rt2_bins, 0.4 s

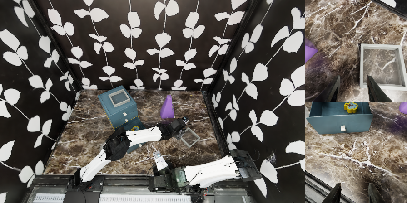R 89 -98 100, 64 31 -70, 45 -89 1, 44. L 315 -252 78, 49 -52 -70, -74 -68 -2, 44. Camera -124 -57 904, 64 -1 -77, 1 -100 2

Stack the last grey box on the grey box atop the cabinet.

0 128 128 128 128 128 128 137 130 127 129 127 128 131 138
